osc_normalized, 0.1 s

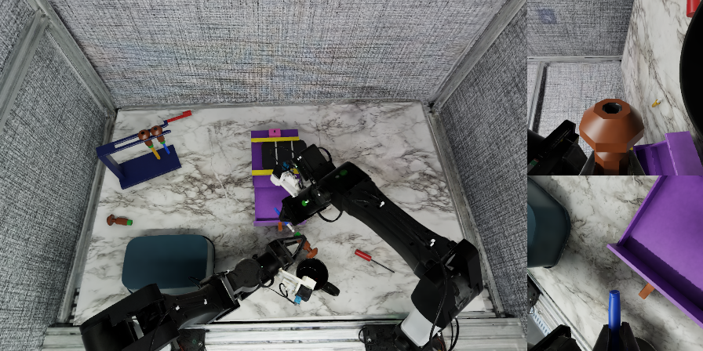R 290 -7 143, -7 52 -85, 51 -72 -48, 7. L 226 -43 141, 58 -80 -14, -8 12 -99, 20. Camera 32 49 914, 44 -1 -90, -2 -100 0

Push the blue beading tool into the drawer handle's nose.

[-0.013, -0.011, 0.002, 0.000, 0.000, 0.000, 1.00, 0.000, 0.000, 0.000, 0.000, 0.000, 0.000, 1.00]
